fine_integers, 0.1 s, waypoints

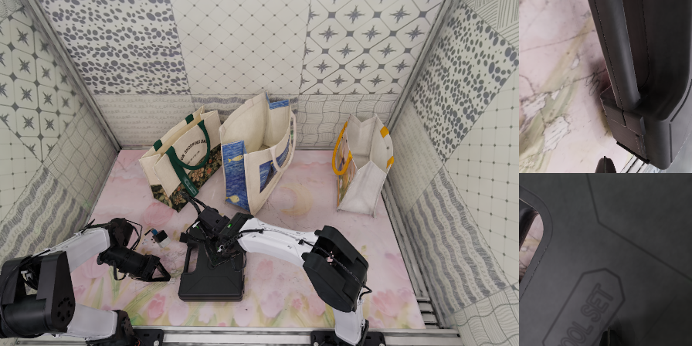R 223 57 80, 16 29 -94, 52 -84 -17, 0. L 162 218 55, -12 -68 -72, -25 -68 69, 0. Camera -112 -74 885, 63 2 -77, 1 -100 -1
22345,5728,7985,-27781,-7507,-3394,0,16187,21817,5500,23512,-3613,-254,0

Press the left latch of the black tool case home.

21904,5041,5519,-28168,-7615,-2961,0,21776,23387,5608,23233,-8436,3138,0
